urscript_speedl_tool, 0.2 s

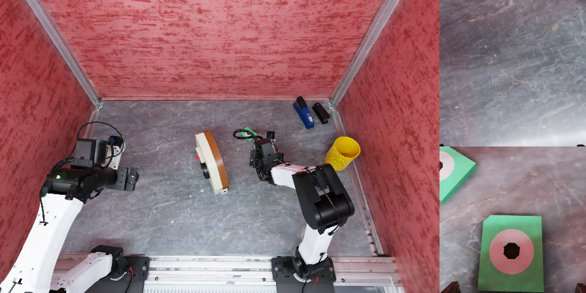R 183 896 501, 12 73 67, 99 -2 -16, 76. L -309 708 330, 7 88 47, 99 0 -15, 89. Camera 924, -1 85 52, 100 1 0

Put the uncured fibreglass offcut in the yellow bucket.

speedl(in_tool([0.001, 0.002, 0.042, 0.00, 0.00, 0.00]), a=5) # right
rq_move(54) # right
speedl(in_tool([0.000, 0.000, 0.000, 0.00, 0.00, 0.00]), a=5) # left
rq_move(16) # left
